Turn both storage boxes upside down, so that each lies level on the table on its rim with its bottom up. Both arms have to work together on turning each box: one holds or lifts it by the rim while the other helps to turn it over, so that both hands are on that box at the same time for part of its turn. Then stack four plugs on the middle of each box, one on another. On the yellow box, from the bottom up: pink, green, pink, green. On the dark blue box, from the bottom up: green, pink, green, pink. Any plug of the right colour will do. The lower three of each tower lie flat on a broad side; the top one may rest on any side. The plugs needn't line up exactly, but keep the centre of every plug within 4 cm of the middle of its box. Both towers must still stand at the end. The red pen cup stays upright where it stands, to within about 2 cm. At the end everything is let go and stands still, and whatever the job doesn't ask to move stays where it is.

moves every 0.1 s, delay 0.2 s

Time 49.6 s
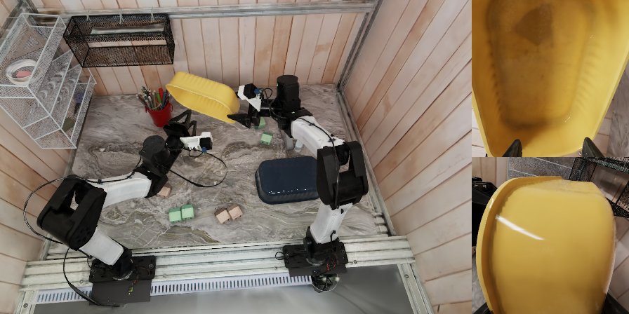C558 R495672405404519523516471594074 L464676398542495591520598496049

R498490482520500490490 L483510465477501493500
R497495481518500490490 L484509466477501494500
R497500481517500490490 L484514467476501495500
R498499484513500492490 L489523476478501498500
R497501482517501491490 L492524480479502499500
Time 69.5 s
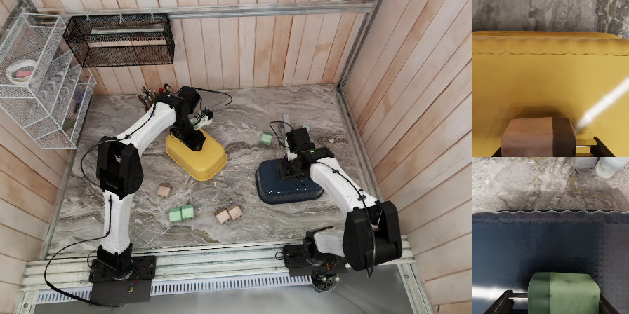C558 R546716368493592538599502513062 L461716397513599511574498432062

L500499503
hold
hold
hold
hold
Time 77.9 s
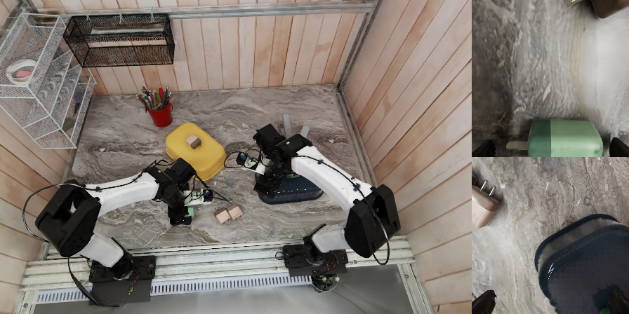C558 R524707354482598511537496593092 L457734339519598502515499401092

hold
L500500500500500500460
L500500500500500500460
L500500500500500500460
L500500500500500500460
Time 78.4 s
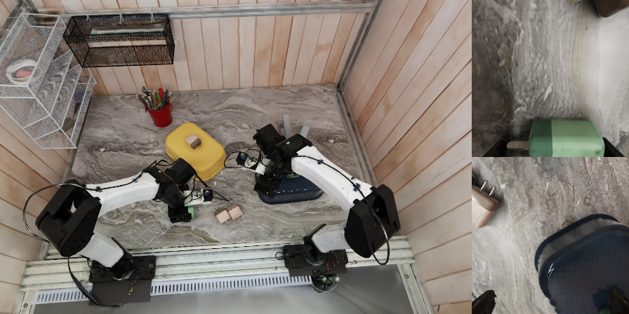C558 R524707354482598511537496593092 L457734340519598503516500401067

L500500500500500500460
L500500500500500500460
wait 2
L501493500
L503485500
L505471504500498500490
L508457509500496500490
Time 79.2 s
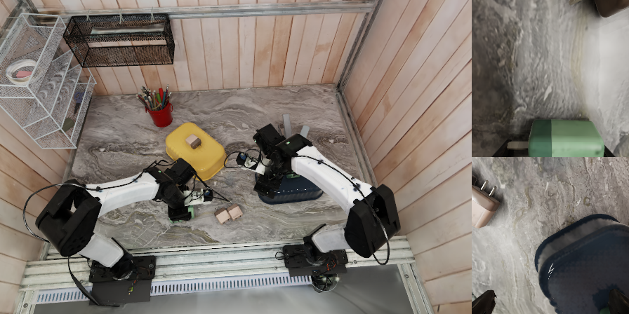C558 R524707354482598511537496593092 L457734339519598502516499401062

L507459510501495499490
L502461515500492499490
L497465518499489501490
L496462526499487501490
L497472523499489501490
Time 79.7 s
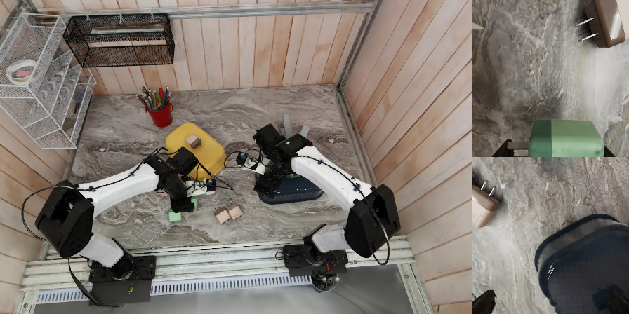C558 R524707354482598511537496593092 L460723344519598504520500402062

R500499500499498500500 L494478524498489502490
R498498499499495500500 L493482526497489502490
R497497499499493500500 L495477535498487502490
R497497499499493500500 L496479530499490501490
R493497498498490500500 L496480530499490501490
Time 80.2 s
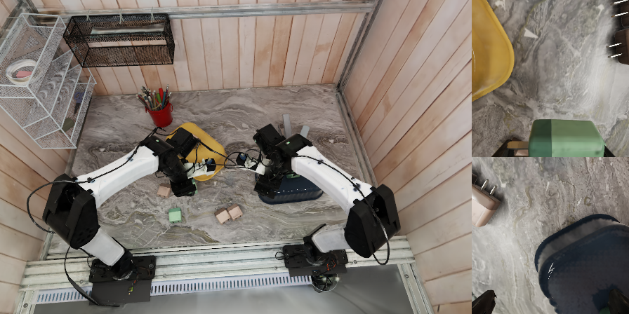C558 R524707353482598511535496593092 L461713355518598506533500406062

R489497495498486500500 L495483530498490501490
R486497494497483500500 L495481538499488501490
R489498494498486500500 L495485531499490500490
R488500494498486500500 L495485530499490501490
R486502492497484500500 L495486532498490501490
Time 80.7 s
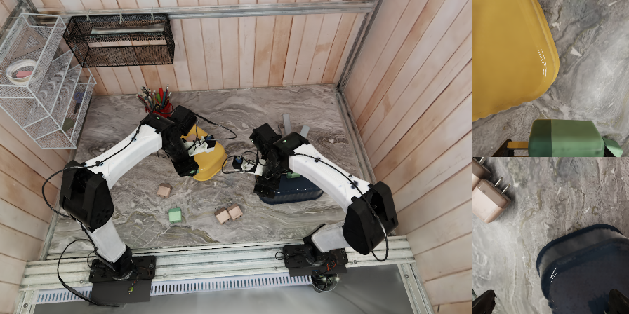C558 R521706353482598508523496597092 L461707370517598509545500411062

R482503491497482500500 L496484540499488501490
R485502493497486500500 L495488531499490500490
R485503492498486500500 L493490530499489501490
R483504492498485500500 L493491531498487501490
R480507490497482500500 L495490541499485501490
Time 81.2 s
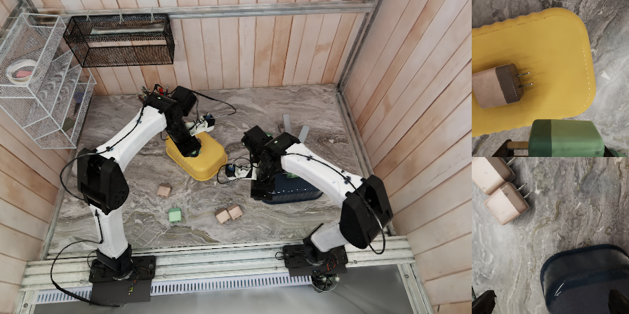C558 R516708350482598503505497600092 L462703384516598511556500417062

R484505493498486501500 L493493531498488501490
R480509492498483501500 L491500526497487501490
R476512491498480502500 L491505523497487501490
R478512492497483502500 L493505520498489501490
R479513493497482502500 L492510512498492501490
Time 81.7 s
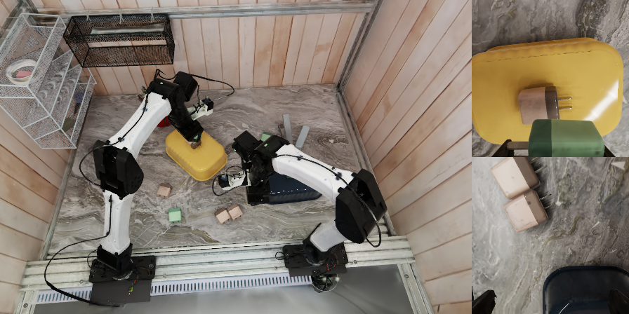C558 R511711346484599498485500599092 L462701398515598514567500426062

R481512494498483502500 L492513503498495501490
R481512493498482502500 L493512501499497501490
R485509495498487502500 L494508503
R488508496498489502500 L495499507503498499490
R489507497498491502500 L496495507504498498490
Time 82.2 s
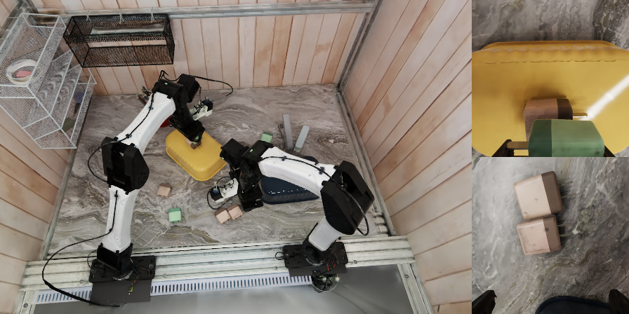C558 R504716343485599492464502593092 L461708401512599510572498430062

R489509496498491502500 L496495506504498498490
R490509496498491502500 L495494505503498499490
R491509496498492502500 L495492505503498499490
R493509495497492501500 L495493504503499499490
R495509495497494500500 L495494504503499499490
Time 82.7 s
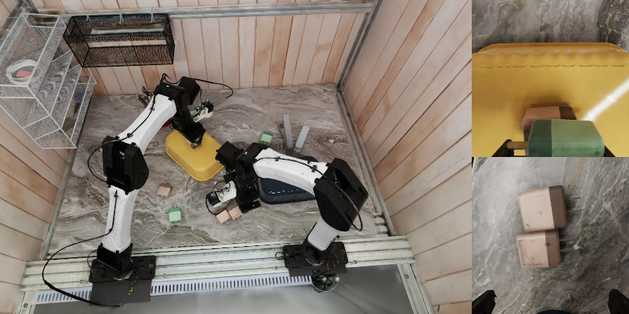C558 R501719343485598491455501589092 L461711401512599510572499431062

R496509494497495500500 L494495503503499499490
R497507495497497500500 L494494503
R498506495497498500500 L494494503
R500506495497499500500 L494494503
R500505495497499500500 L494494503
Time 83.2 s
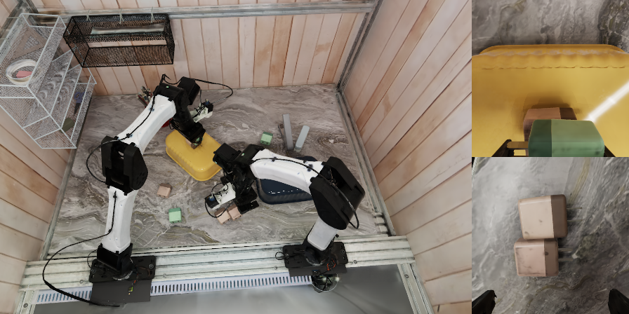C558 R499720343484598491451501587092 L461711402512599512572499431062

R501505495496499499500 L494494503
R501505494496498499500 L495495502
R502505494497499499500 L497495501
R502503496 L499495499
R502502497 L501495499
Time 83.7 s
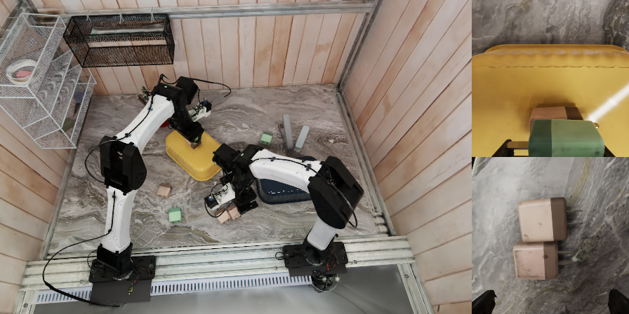C558 R499721342484598489450501587092 L460711402512598513573499432062

R502501498 L501495499
R502501498 L501496499
R502501498 L501497499
L501498499
hold
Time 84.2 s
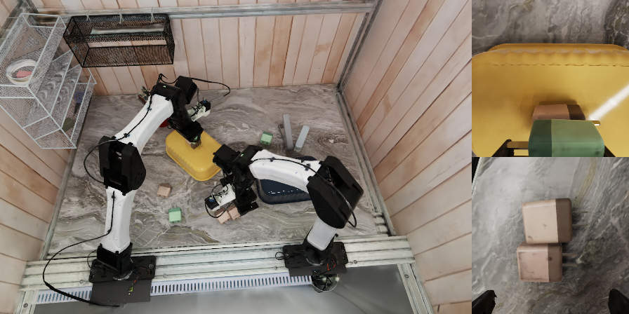C558 R499722341485598488450503586092 L460710402512598513573500432062

hold
hold
R499505500 L501500499499500500531
R498510499500499500500 L501500499499500500531
R495520498 L501498499500500500527
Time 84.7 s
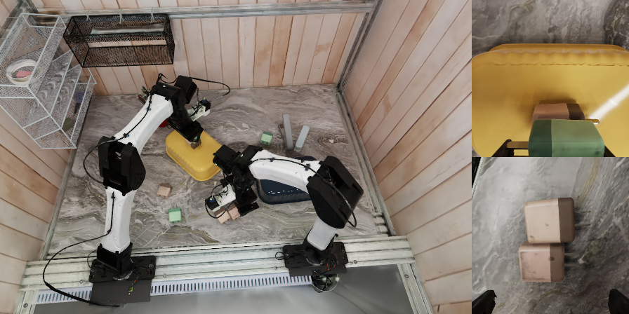C558 R500722341485598488450503586092 L460710402513598514573500432063

R492527499501498501500 L500496500
R490529500 L497484498
R488527503502499502500 L493472494
R488516506502500503500 L489464487502497499486
R490509507502500503500 L485462481503494499486
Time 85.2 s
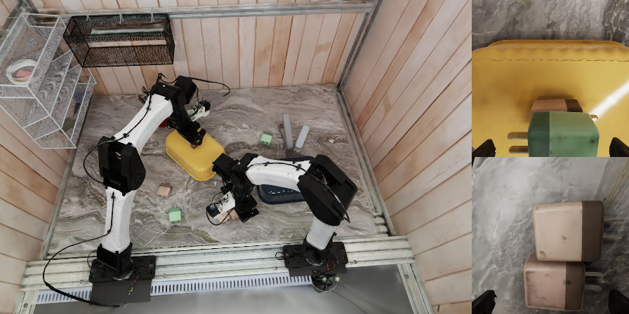C558 R500731338488598485447507585092 L459708401512599512573500432092

R492503506502501503500 L479477471503489499492
R494501505502501503500 L476495465503485499500
R496501503 L476509466503483499500
R497501503 L481514475506483498500
R497500503 L485515481508484497500
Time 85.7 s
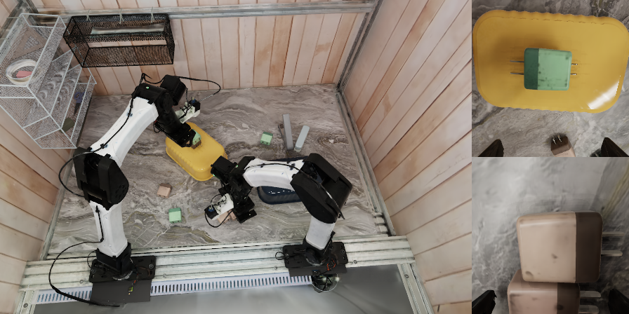C558 R498734339487598486447504585092 L453697388511598516578501438079

R498500502 L485517480508485497500
L490512489508488497500
L490513489508489497500
L490516487508489496500
L486523479506488497500
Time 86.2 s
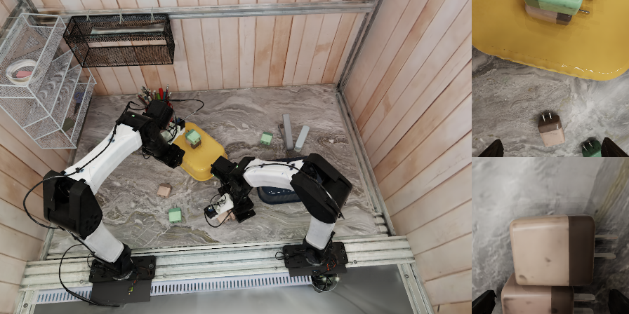C558 R497734339485598487447503585092 L445702374510597522587502451079

L490517485505490497500
L492517488506489497500
L492521488507489496500
L490526483506488496500
L491521486506489497500
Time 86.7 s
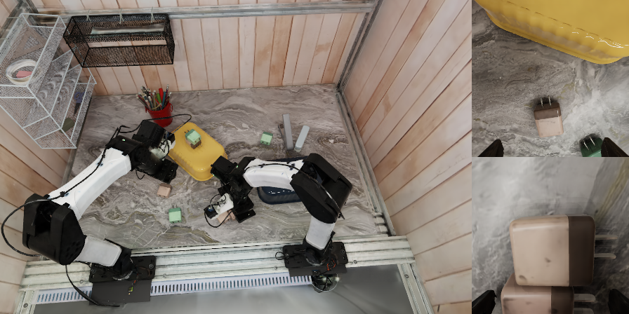C558 R497734339485598487447503585092 L439709364509595528592502462079

L495517495506491497500
L497516499506492497500
L498516500505493498500
L498515500504494498500
L500511502503495498500
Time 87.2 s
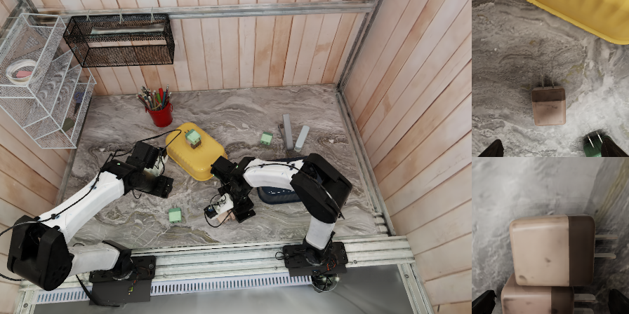C558 R497734339485598487447503585092 L435717355509594533596501471079

L500510503503495498500
L499510502503495499500
L498511501503495499500
L499509501502496500500
L500507502502497500500
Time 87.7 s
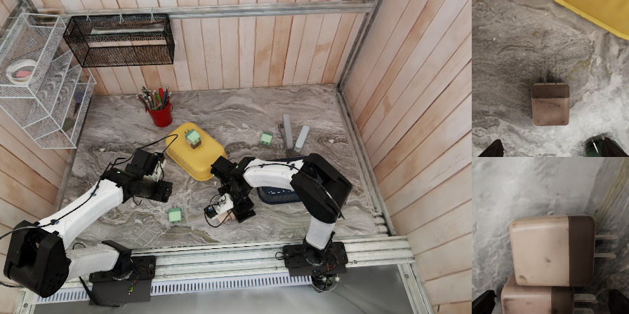C558 R497734339485598487447503585092 L434721354509593536597500476079

L501506503
L500506503
L500506503
L501505503
L501505503
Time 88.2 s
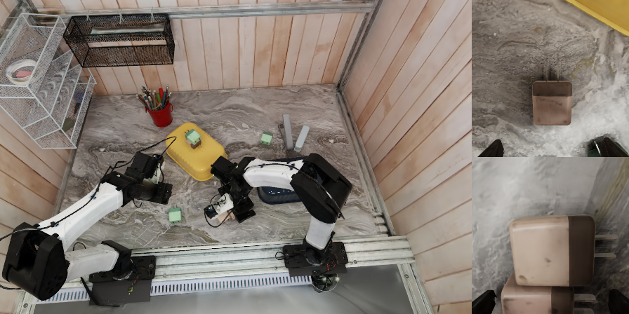C558 R497734339485598487447503585092 L434722353509592537597500477079

L500505503
L500505503
L500505502
L500504501
L500503501
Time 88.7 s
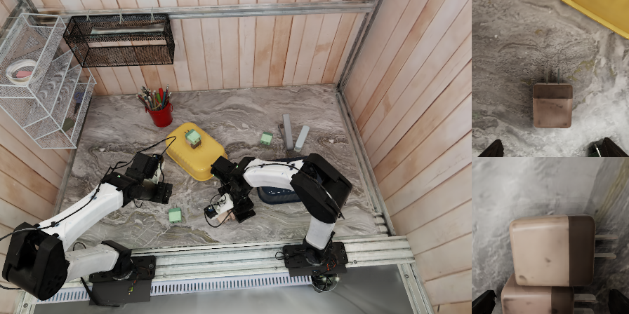C558 R497734339485598487447503585092 L434722354508592538598500478079

L500502500
hold
hold
hold
R500500500500500500460 L501505502
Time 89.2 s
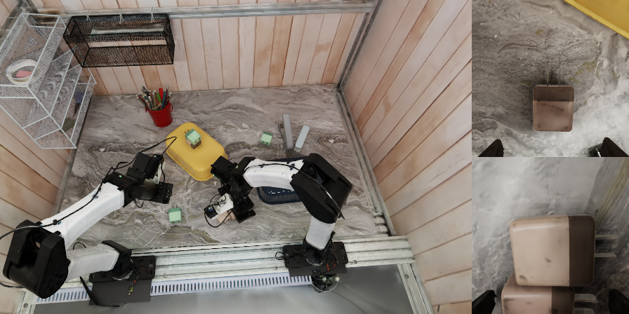C558 R497734339485598487447503585092 L434723354508592538598501479079

R500500500500500500460 L502510504
R500500500500500500460 L503519508500502500500
R500500500500500500460 L504524512
R501492501500500500460 L505524515501503499500
R502485502500500500460 L507520516502503498500
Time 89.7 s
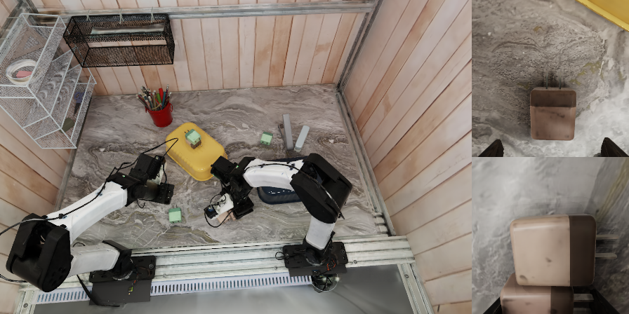C558 R497734339485598487447503585062 L434727355507593537598501479079

R507471504500501500490 L506510514503503497500
R509458508501502501490 L505503511503502497500
R506456511502503503490 L503499508503502498500
R512456514503504503490 L502499504
R520461514502505501490
